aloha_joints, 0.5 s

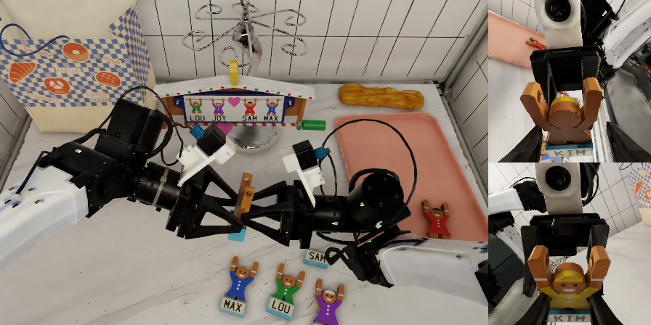R joints 27 94 32 72 -62 40, 246 -8 220, 1 100 8, 85 4 -52, 39. L joints -27 88 66 -33 64 21, 241 15 225, -18 -91 -37, -88 -2 48, 64. Camera 4 5 714, 56 -1 -83, -1 -100 1
[-0.464, 1.532, 1.149, -0.583, 1.112, 0.369, 0.68, 0.478, 1.642, 0.554, 1.259, -1.083, 0.702, 0.42]

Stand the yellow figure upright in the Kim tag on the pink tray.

[-0.324, 1.566, 1.346, -1.057, 1.152, 0.672, 0.69, 0.477, 1.629, 0.558, 1.265, -1.062, 0.701, 0.00]
